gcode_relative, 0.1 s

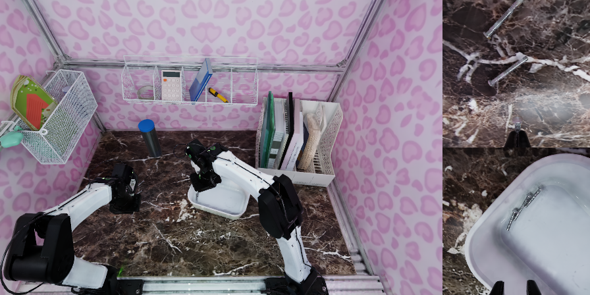R 325 15 112, 9 20 -97, 43 -89 -15, 18. L 272 290 46, 16 3 -99, 1 -100 -3, 2. Camera -107 -46 876, 64 -1 -77, -1 -100 1

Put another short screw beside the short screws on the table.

T1 G91 G1 X0.2 Y2.2 Z-0.9 A0.0 B0.0 C0.0 S18.7
T2 G91 G1 X-0.7 Y2.4 Z-1.1 A0.2 B-0.2 C0.5 S0.0
